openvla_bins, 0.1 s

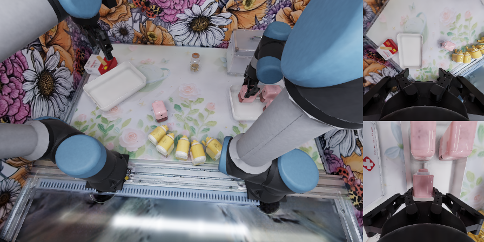R 299 -143 777, -1 47 88, 0 88 -47, 51. L -265 -234 559, -3 48 88, 70 63 -32, 85. Camera 689, 0 -47 -88

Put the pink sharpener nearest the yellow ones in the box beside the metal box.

128 128 128 128 128 128 194 128 128 128 128 128 128 255
